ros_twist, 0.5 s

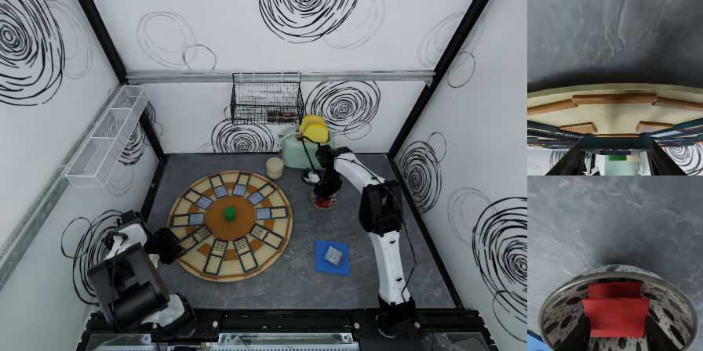R 449 -184 53, -1 0 -100, 70 -72 -1, 51. L 233 364 65, 32 -37 -87, 76 65 1, 53. Camera -123 66 885, 64 0 -77, 0 -100 0

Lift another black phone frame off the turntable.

right_twist: {linear: {x: -0.001, y: 0.000, z: 0.000}, angular: {x: 0.00, y: 0.00, z: 0.00}}
right_gripper: {position: 0.046}
left_twist: {linear: {x: -0.001, y: -0.139, z: 0.013}, angular: {x: 0.00, y: 0.00, z: -0.47}}
left_gripper: {position: 0.043}
